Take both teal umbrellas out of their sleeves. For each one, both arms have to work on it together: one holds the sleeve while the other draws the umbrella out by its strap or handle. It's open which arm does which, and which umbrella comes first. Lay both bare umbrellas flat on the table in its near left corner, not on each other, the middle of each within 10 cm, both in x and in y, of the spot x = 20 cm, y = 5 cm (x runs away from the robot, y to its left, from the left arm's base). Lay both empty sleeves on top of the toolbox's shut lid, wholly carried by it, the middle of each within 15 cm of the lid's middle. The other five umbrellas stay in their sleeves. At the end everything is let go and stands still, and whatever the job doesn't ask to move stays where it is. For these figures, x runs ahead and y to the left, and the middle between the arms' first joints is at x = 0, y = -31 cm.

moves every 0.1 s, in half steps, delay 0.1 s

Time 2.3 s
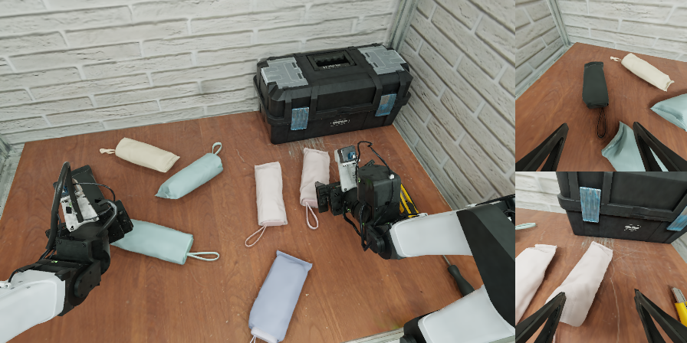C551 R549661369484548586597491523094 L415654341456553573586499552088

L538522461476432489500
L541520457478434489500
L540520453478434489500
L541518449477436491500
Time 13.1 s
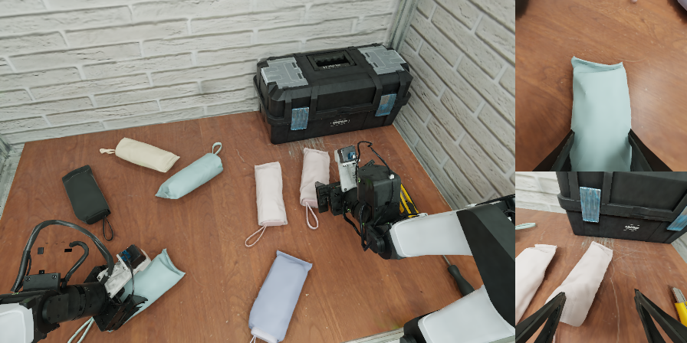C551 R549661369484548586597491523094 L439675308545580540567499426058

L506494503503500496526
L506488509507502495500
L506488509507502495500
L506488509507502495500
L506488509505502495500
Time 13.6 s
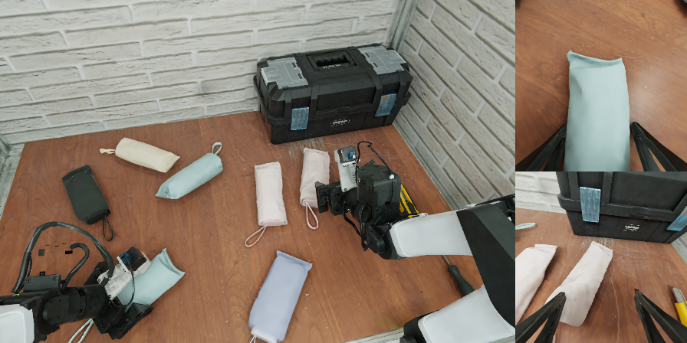C551 R549661369484548586597491523094 L439676307544581539567499426086

L505490507
L503492507
L501494506
L499494506
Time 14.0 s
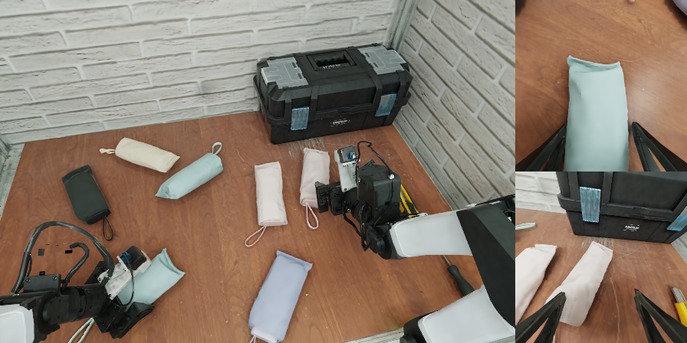C551 R549661369484548586597491523094 L440675307546579539566498425086

L499496506
L499496504
L499496504
L499496504
L499496504
hold
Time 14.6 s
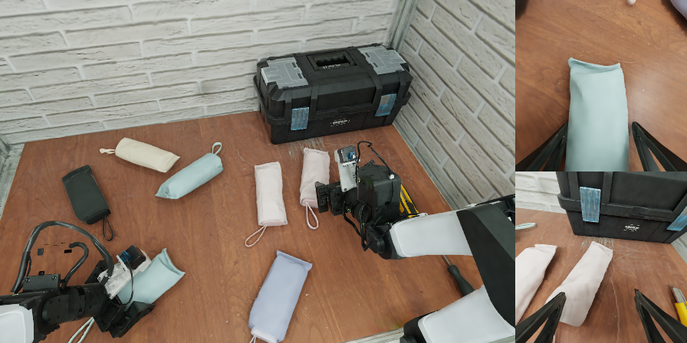C551 R549661369484548586597491523094 L440675307547579540566498425086

hold
hold
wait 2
R491496496500494500500 L500490498
R482492490498490500500 L500478498
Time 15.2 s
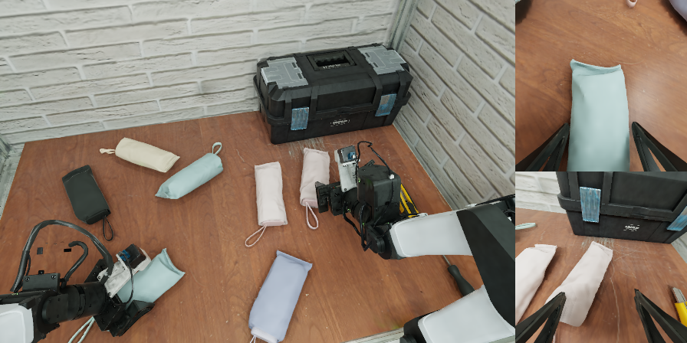C551 R549661369484548586597491523094 L440674308547579540566499425086

R461484480496478499500 L498450500
R439474470494466499500 L494432497
R446474475496470499500 L496450491
R438472474496464499500 L478458486492506500500
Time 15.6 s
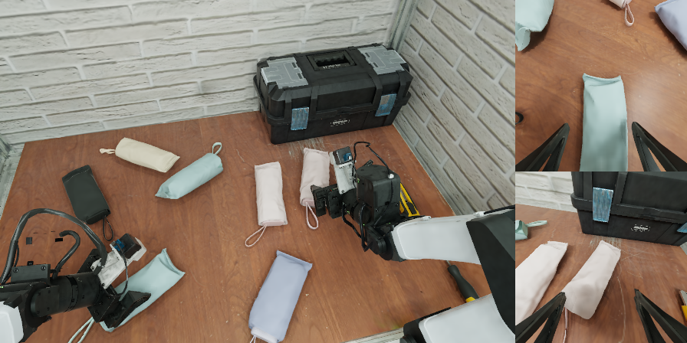C551 R545660366476550584594492532094 L439664311546577544567503426086

R432470472494460499500 L463468482488510500500
R438470476496464499500 L466472485490512500500
R438466476498464500500 L461476490490520498495
R438470472496464499500 L454486487489526496495
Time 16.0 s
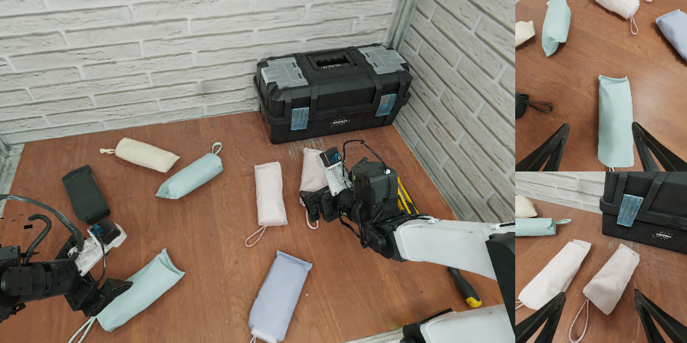C551 R537657362463552577588493547094 L433656313545577544567504425085

R436470471496464499500 L443486491491526494500
R430468470496462499495 L442480493495528495500
R431470468498460500495 L449478488495532493500
R433474467496460497500 L451478490495532493500
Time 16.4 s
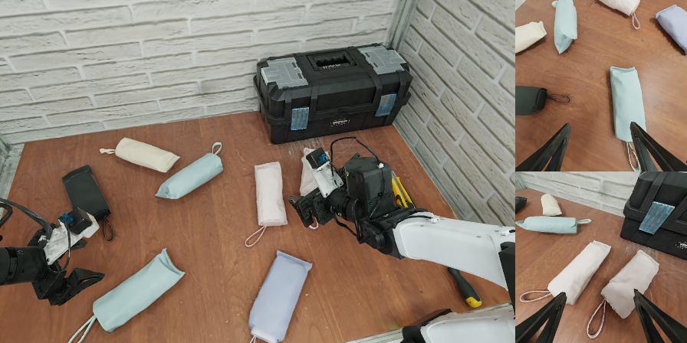C551 R528655358451554568579494561091 L420652316548578540561503421081

R430474464496458497500 L449478490494532491500
R424474461496456497500 L449476488494532489500
R433478467498462500500 L462482484492528488500
R428484461496458497500 L480488480492524488500
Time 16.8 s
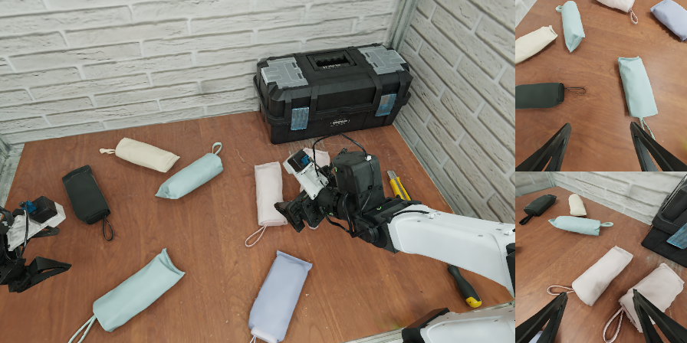C551 R518652353440556557566495575090 L406647319551578536552505415081

R423490456493454495500 L494492476490522488500
R436492465494462497500 L502496478490516488500
R434490461494460497500 L508502479490510488500
R431494456493458495500 L516508479490506488500
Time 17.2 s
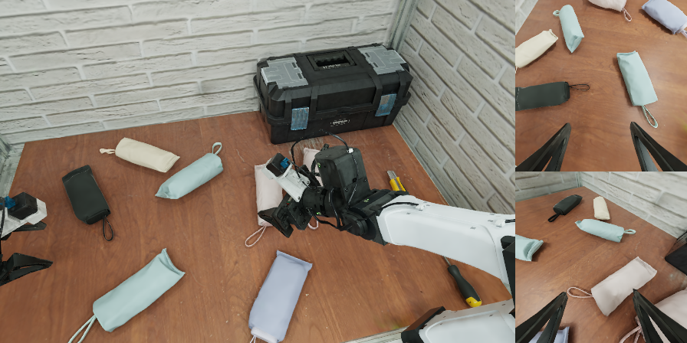C551 R508650348431558544551495586090 L402644319554578532545506411081

R440492464495464495500 L516508481490504488500
R434492461494460497500 L516508483490502488500
R433496456495456495500 L515508485490502488500
R418502449495450493500 L513508488492502490500
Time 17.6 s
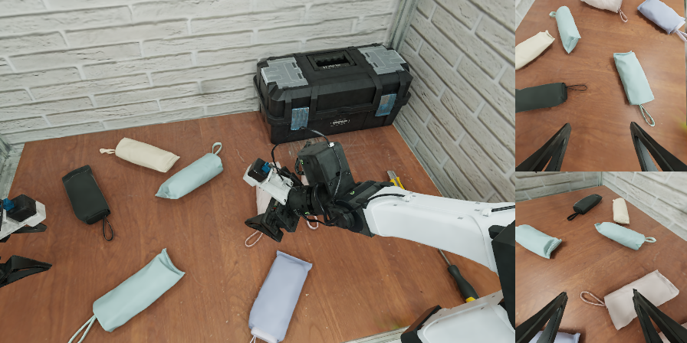C551 R499650344426560530535496594090 L403644318556577530543504410081

R413502444495446493500 L510506492493500493500
R441502456495460495500 L505502495
R443504456495460495500 L503502496
R438506451495456495500
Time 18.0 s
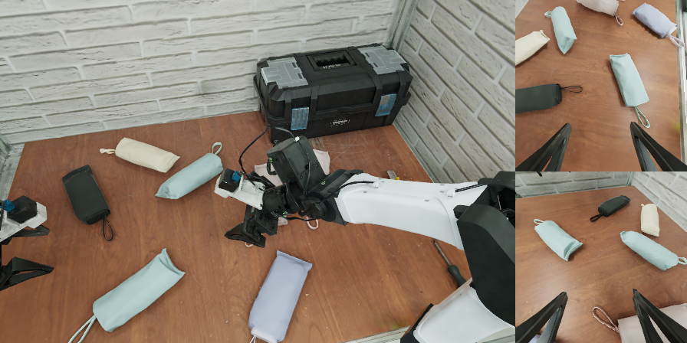C551 R487651338424563513514496599090 L404645317559576527543500409081

R447504459494464497500
R442504454495460495500
R441504450493456493500
R449502459495464495500
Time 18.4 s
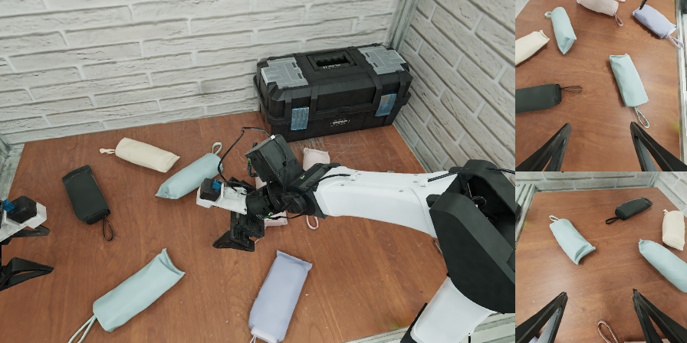C551 R479652334424565499496497600090 L404644317559576527543500410081

R446506451495460495500
R446512445493458493500
R428514441494450491500
R423516436494446491500
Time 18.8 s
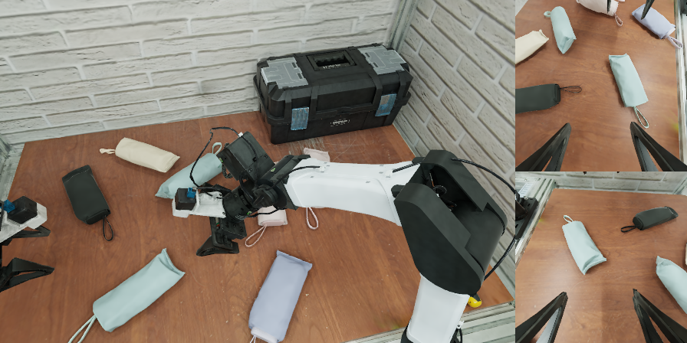C551 R468653329427567486478497597090 L404645316559576527543499410081

R433518434494446491500
R447520439492450488500
R464518444492458490500
R475516448492464490500
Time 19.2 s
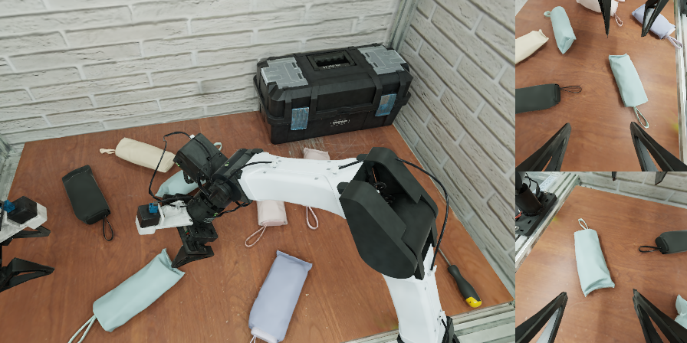C551 R455654323435570470455496589090 L404645316559576527543499410081

R483514452492470490500
R484512458492474490500
R485512460489476492500
R491512464489480492500
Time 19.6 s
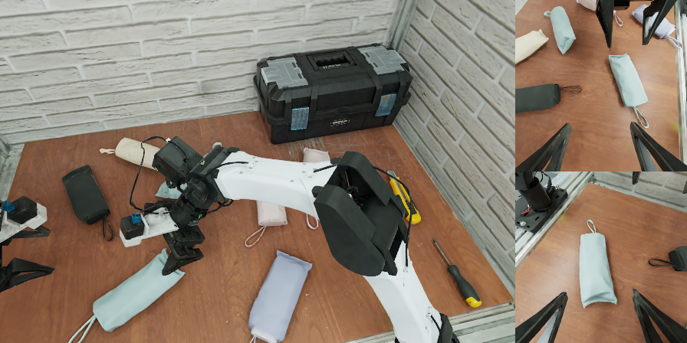C551 R450656320441572463444497583090 L404645316559576527543499410081

R496510467489484492500
R496508467489484494500
R494506468489484494500
R490508467491484494500
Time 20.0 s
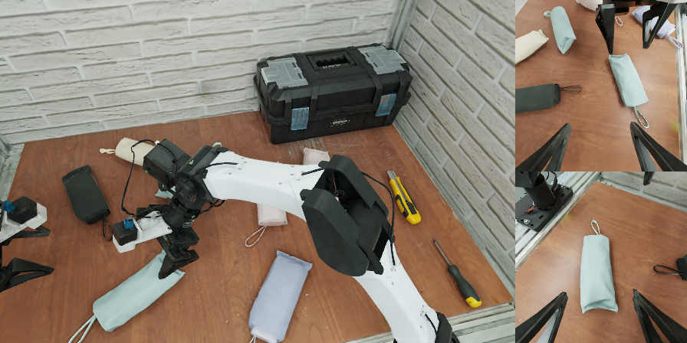C551 R448657318444573459439498579090 L404645316559576527543499410081

R496510469489486494500
R502508470489490494500
R507508475489492494500
R506504479489494496500
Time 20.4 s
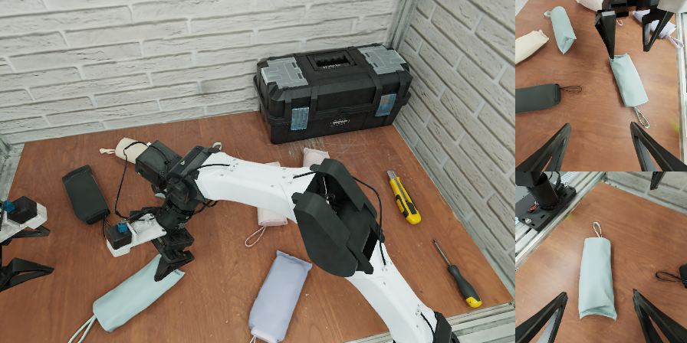C551 R446657317447573457436498577090 L404645317559576527543499410081

R504504480491494496500
R502504480491494496500
R503504482490496498500
R503502486492496498500
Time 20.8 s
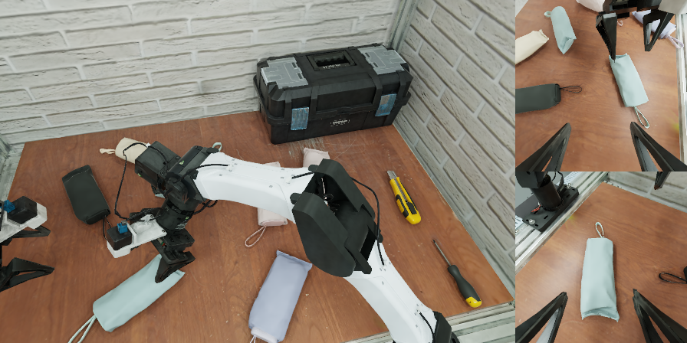C551 R446657316448573455435500576090 L404645317559576527543499410081

R502500490
R503502496
hold
hold
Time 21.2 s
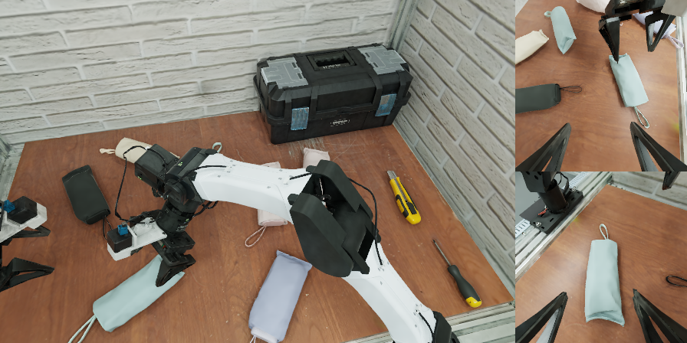C551 R447658314449571452434503575090 L404645317559576527543499410081

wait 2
R496510501
R492520500502498500500
R484548497
R479572494502496500500
R479580492
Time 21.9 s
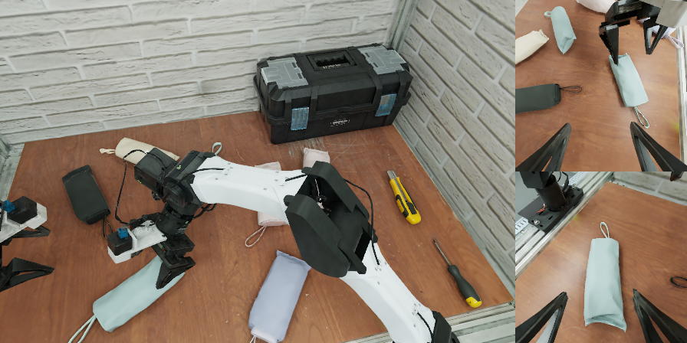C551 R446661313450572451433504574090 L404645317559576527543499410081

R483582491
R487566493
R488548500
R489528502
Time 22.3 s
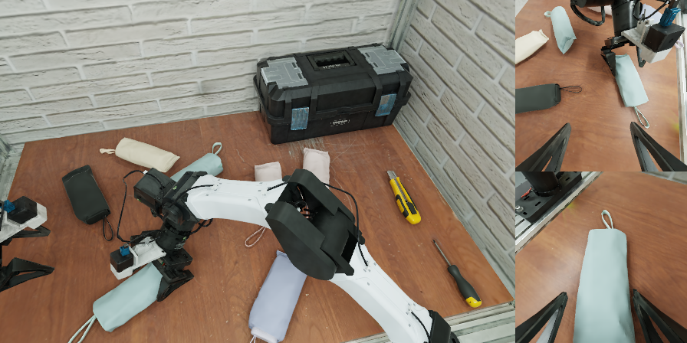C551 R444673311451572450431504573090 L404645317559576527543499410081

R495518503
R498514502
R502514500
R502514500
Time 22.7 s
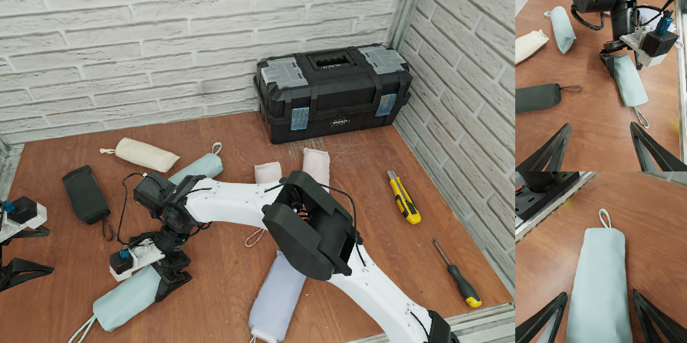C551 R442674312450571451431501573090 L404645317559576527543499410081

R504514499
R504514499
R504512499
R502506500500502498460
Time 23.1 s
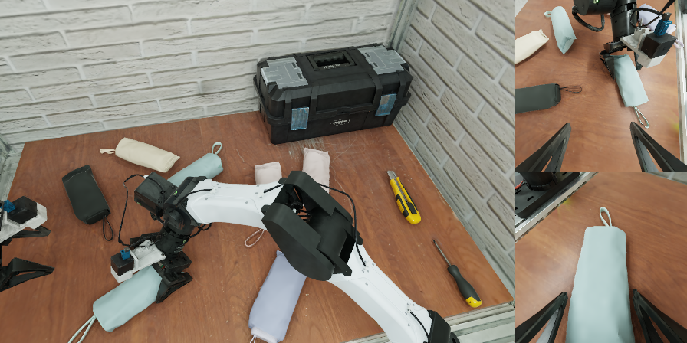C551 R443675311450571451431502573090 L404645317559576527543499410081

R500504502500502498460
R500502502500502498460
R502502502500500498460
R502502502500500498460
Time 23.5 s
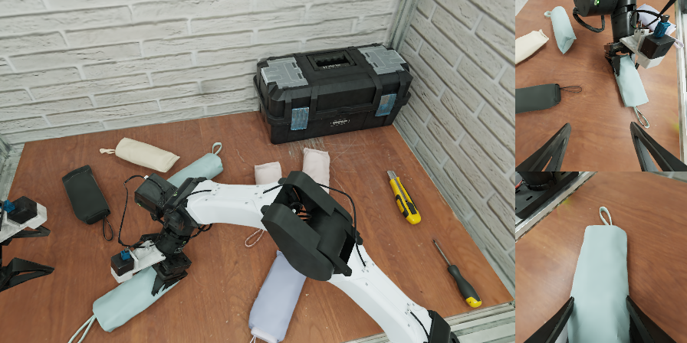C551 R443675311450571451432502573056 L404645317559576527543499410081

R502502502500500498460
R500502502502500498460
R500492502 L504500499
R499484504 L507500497
R499458504 L513500494
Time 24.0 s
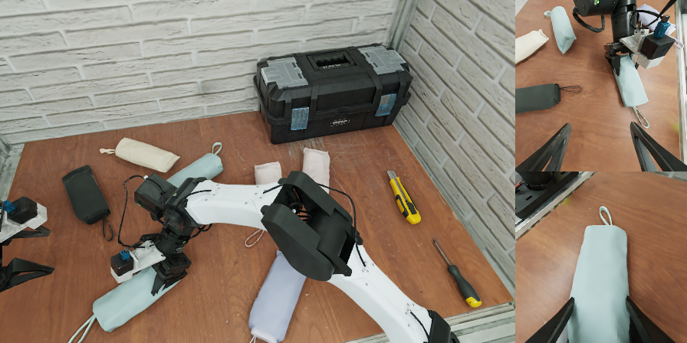C551 R443675311450572451432502573055 L404645316559576527543499410081

R500434502 L520496494
R503412507 L530494492
R506396509 L537488489506502503500
R520394524498504508490 L547486487507502505500
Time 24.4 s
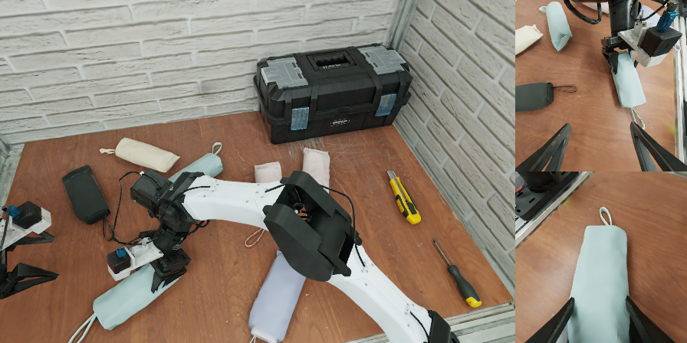C551 R443672312453574452432505573055 L406647314560576526544496410081

R537396540500506512490 L551486488507502504500
R554404555500508512490 L547488489507502504500
R560402567503508517490 L538488495507500504500
R554406559504506519490 L531488498507500504500
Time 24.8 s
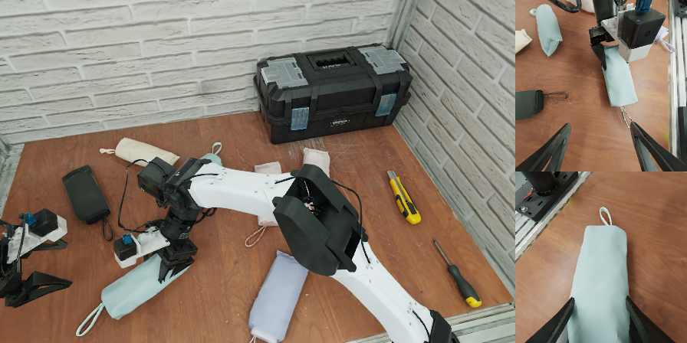C551 R449668317454575453436509576055 L414647311559576525543496410081

R543414543504504519490 L524488501508500502500
R533422529502500519490 L520488502508500502500
R525424519502498519490 L516488503506500501500
R520426514502498519490 L516488503506502501500
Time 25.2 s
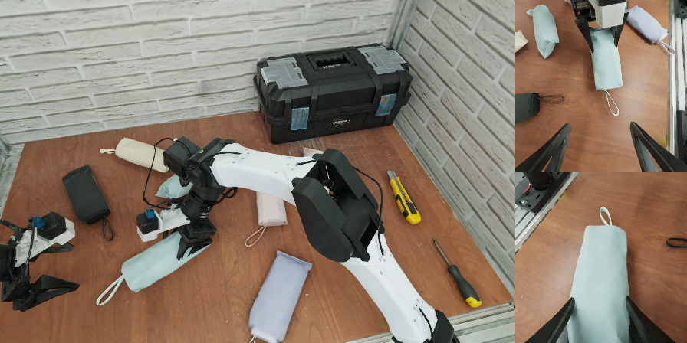C551 R457665326452576456440508580055 L417647310559577525544496410081

R516424511502498519490 L515488505508502502500
R514422513502498519490 L514488503508502502500
R512420513502498521490 L514486503508502502500
R512420511502498521490 L512486502508502502500
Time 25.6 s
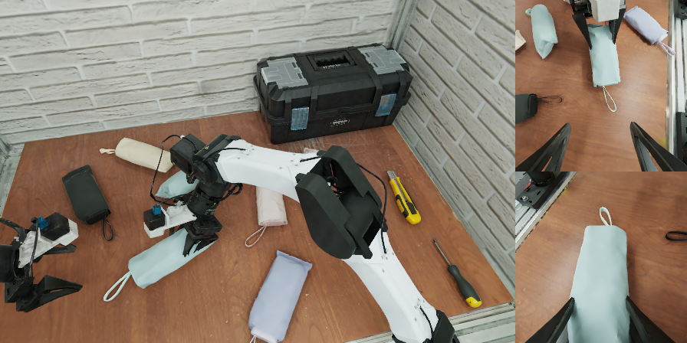C551 R460665328452576456441509580055 L418647309559577525544496410081

R510420510504498521490 L514486503508502502500
R509420508502498521490 L514488503508502502500
R506422503502498521490 L511488504508502502500
R502424498502498521490 L509488506508502502500
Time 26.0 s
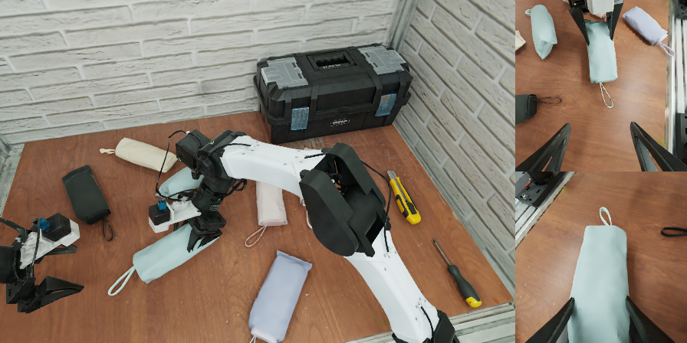C551 R462665330451576457441508581055 L418647309558577526544496410081

R501426496502496521490 L509488506508504502500
R496424497502496521490 L509486506508504500500
R496424499502496521490 L509486504508504502500
R496424499502498521490 L507488504506502499500
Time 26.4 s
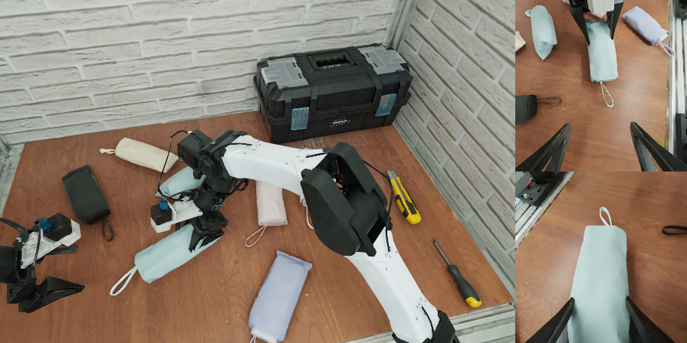C551 R462664330452576457441509581055 L419647309558577526544497410081

R494428499502498519490 L505490505
R494442499501498516490 L502496502
R495468495500498510490
R496494497
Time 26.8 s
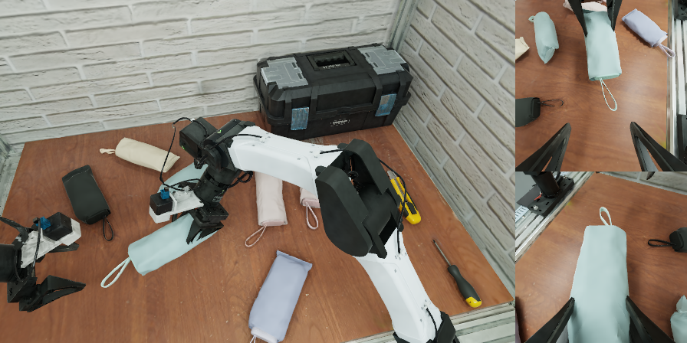C551 R462655330446572458440502580055 L420646309559576527543499410081

R500508500
R500508500
R500508500
R500508502
R500508502
R500508500
R500508502
R500508502
R500508502
R500508500
R500506500
R500506500
R500506500
R500506502
R500506502
R500506500 L504506501500496502500
R500506500 L510510500500492502500
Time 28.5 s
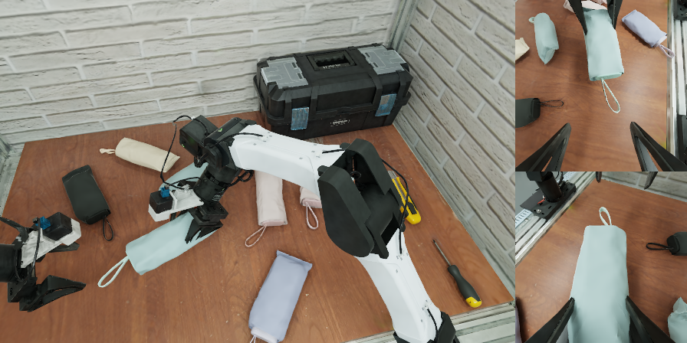C551 R462654330445571457440502580055 L420646310559576528543499410081

R500506502 L522526500500480500500
R502506500 L535538497500468500500
R502506500 L538544503502462502500
R500504500 L533544517504460503500
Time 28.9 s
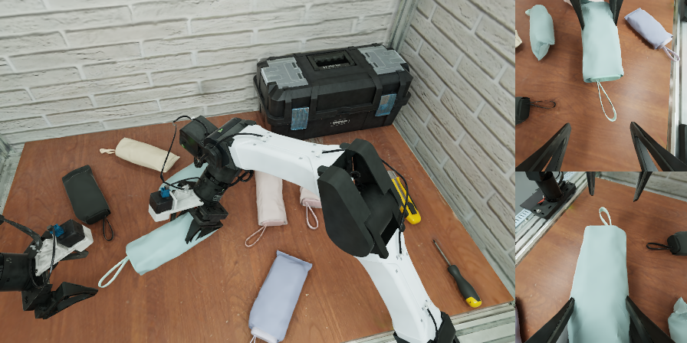C551 R462654330445572457440502580055 L425651307557576530549497413081

R500504500 L521544531503468505500
L510544534503474505500
L499534535505480505500
L495526527505486507500
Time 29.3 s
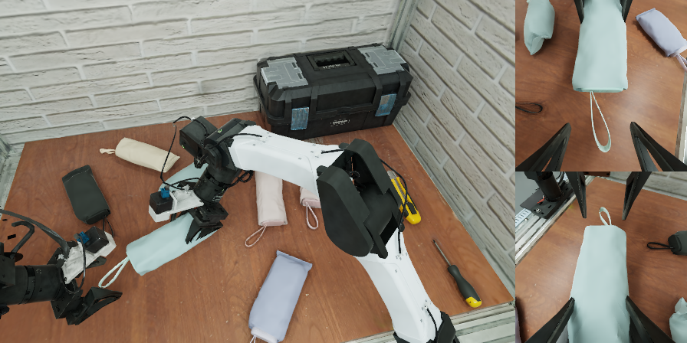C551 R462655330445572457440502580055 L431658309554576536559497419081

L492518521503490507500
L491512513503492507500
L493510507501494506460
L493510503499494506460
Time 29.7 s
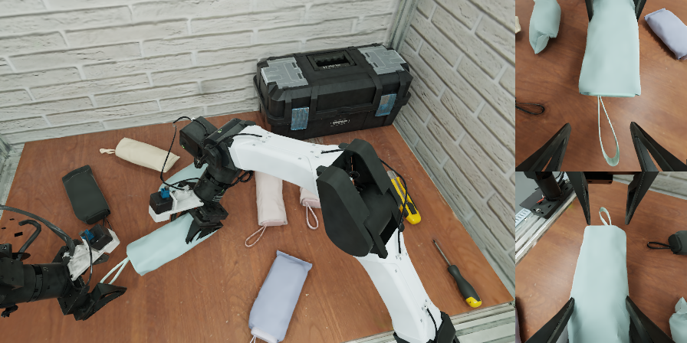C551 R462655330445572457440502580055 L431660311553575539562498421072

L493508503499496504460
L494508501499496504460
L496506501499496504467
L496506499499498504486
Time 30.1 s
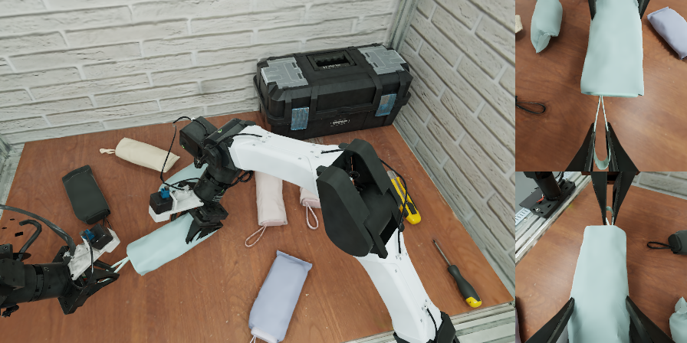C551 R462655330445572457440502580055 L430660311552576540562498422015

L496504499499498504486
L496504499499498504485
R502496500 L493502496497500506490
R504496501 L491500496496502509490
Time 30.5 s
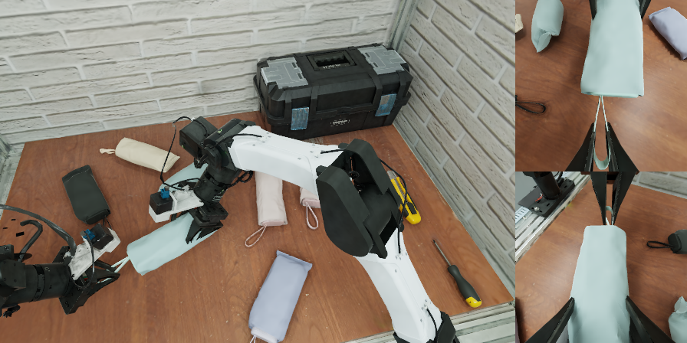C551 R462655330445572458440502580055 L430660312551576540563498422015

R509496504 L481494494491504515490
R515496509 L473488493488506520490
R522496512 L464486487486510522490
R531498518 L461490482484512521490
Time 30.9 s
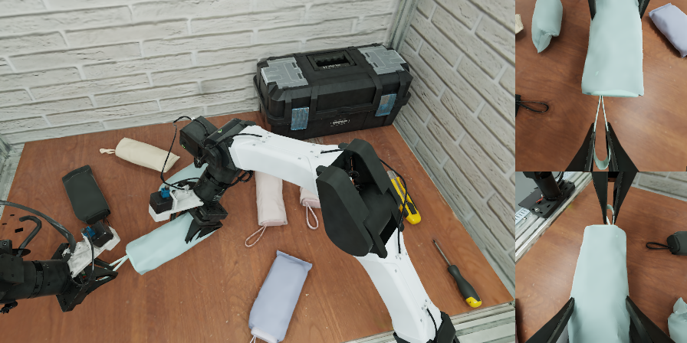C551 R461655331444571457440501580055 L430658312550578538561500421015

R539502522 L458496477484512517490
R546506525500502492490 L452498474485510515490
R551508530500504490490 L447500471485508515490
R557510532500504488490 L445498471485508515490
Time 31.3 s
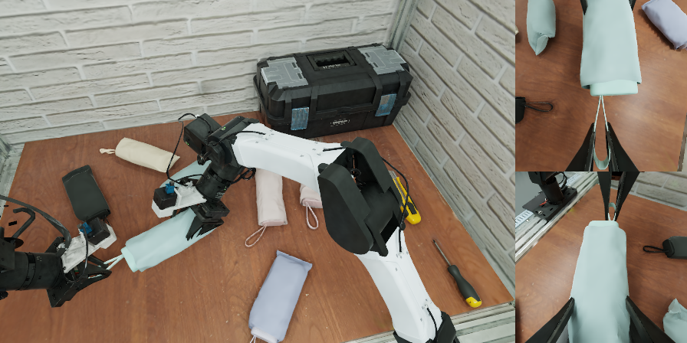C551 R462654332442568456439499579055 L427656311549581533555500417015

R557510530500504488490 L447496471485510515490
R560510528501502486490 L447492469485512515490
R563512531501504484490 L445490469485512515490
R567514533501504484490 L443486468485512515490
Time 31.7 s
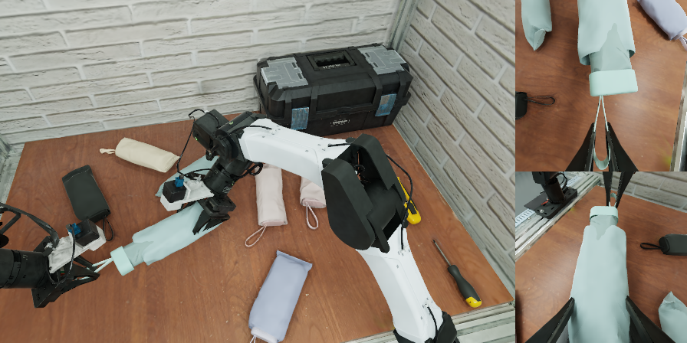C551 R465653334441567455438498579055 L423654309550582527550498414015

R572514537502504482490 L441482468484512517490
R576516539502504480490 L439480468484514517490
R580518540502504480490 L439476466484512519490
R582522540502504478490 L438474463484508519490
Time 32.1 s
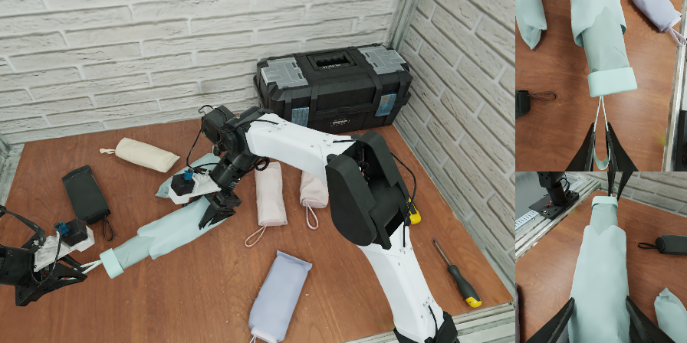C551 R467651337439564454438497578055 L419651308550584521544497410015

R586528541503506476490 L439472459484504521490
R589532546503506474490 L437472459484500521490
R592538549504508470490 L438478461484498521490
R596542551504510468490 L438480461484496521490
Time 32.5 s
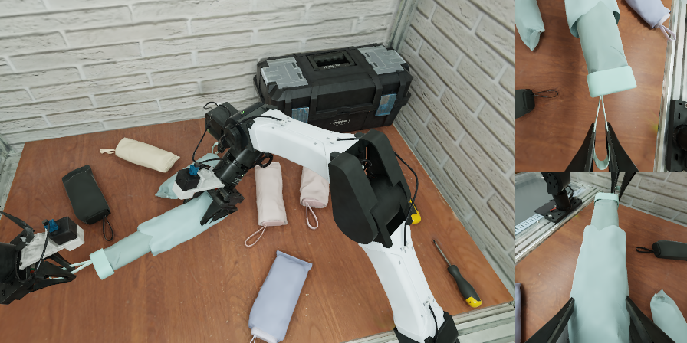C551 R468648337437561452437495577055 L417646306549585518539497408015

R597548554505510466490 L438484461483496523490
R597552556505510464490 L438484461483494523490
R599554556507510463490 L438486463483494523490
R597556556507512463490 L440488464483494523490
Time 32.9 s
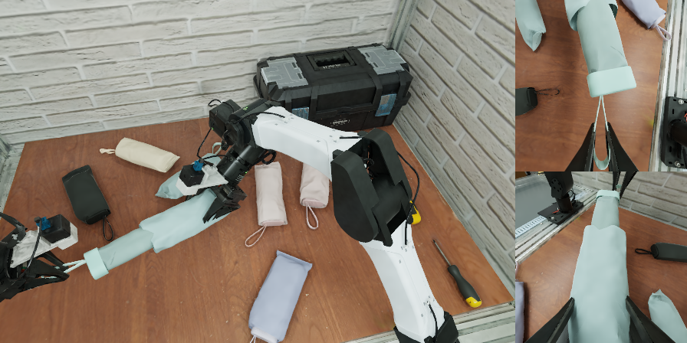C551 R470647337436559451436494577055 L415643305549586517539496408015

R597558556507512463490 L440488462483494523490
R595556555505512462490 L444488463484496521490
R560540524501504474490 L478482477491500506490
R526532491498496481490 L502478490
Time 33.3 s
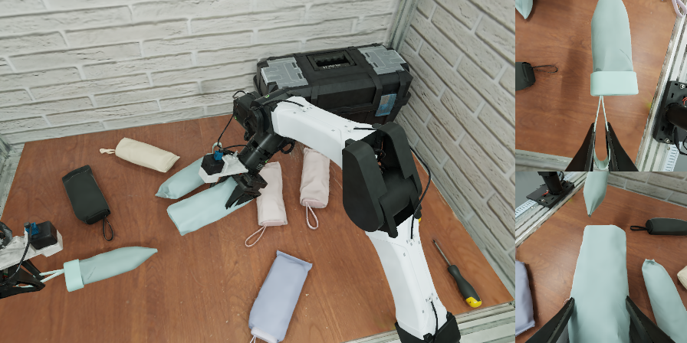C551 R481651348438567459443497582055 L406644301535593511543495410015

R510522482497494485490 L509480496500502492490
R509518485498494487490 L513480498502500488490
R511518488498496489490 L514480501502500488490
R510518490498496489490 L514480501502500488490
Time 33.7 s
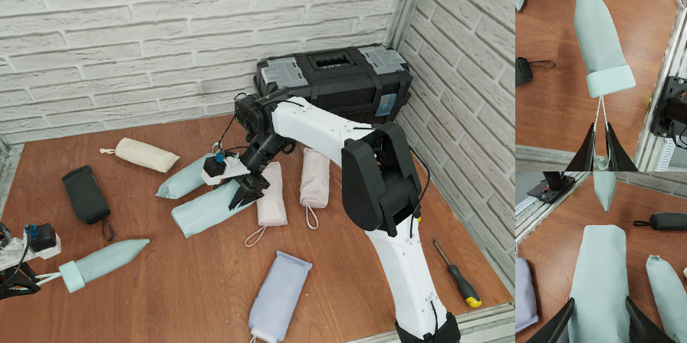C551 R482652348441569458442499581055 L405644300533594509542494410015

R508514491498496491490 L514482503502500488490
R506512491497498493490 L514488503504500489490
R503504496 L512492502504500491490
L507496504503500494490
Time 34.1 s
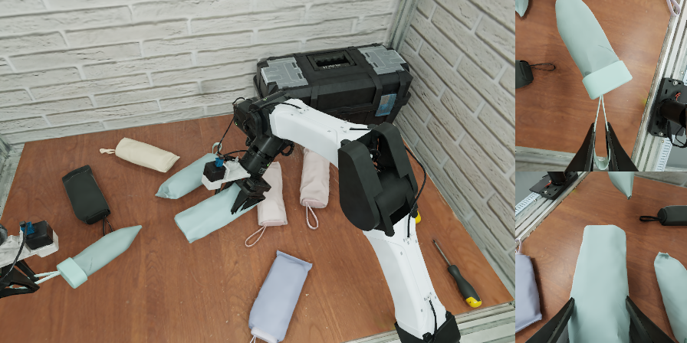C551 R483655347444571457440502580055 L406642300536593509542493410015

L504498503
hold
hold
hold
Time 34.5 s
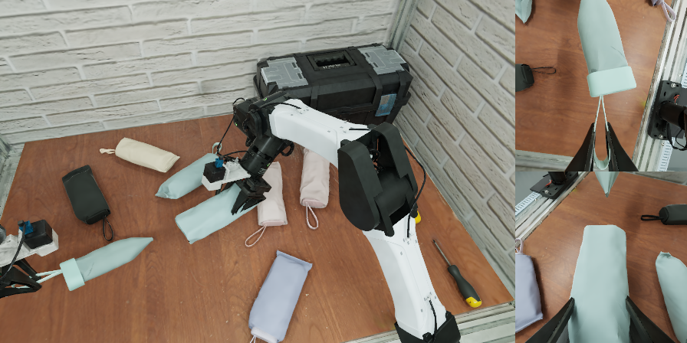C551 R484655346445571456440503580055 L407641300538592510542493409015

hold
hold
hold
hold
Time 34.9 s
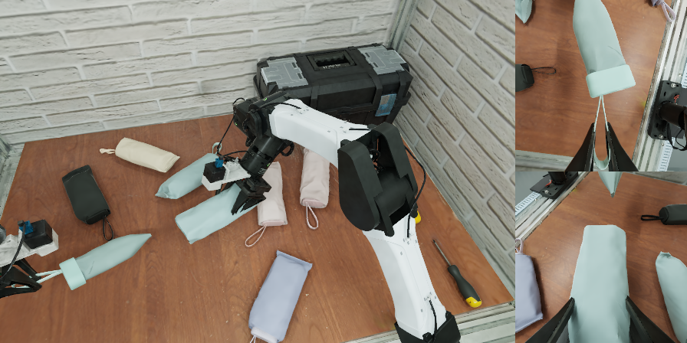C551 R484655346445571456440503580055 L407641300538592510542493409015

hold
hold
hold
hold
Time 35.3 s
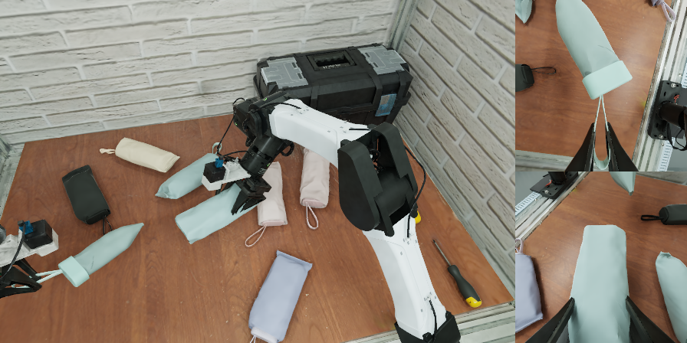C551 R484655346445571456440503580055 L407641300538592510542493409015

hold
hold
hold
hold
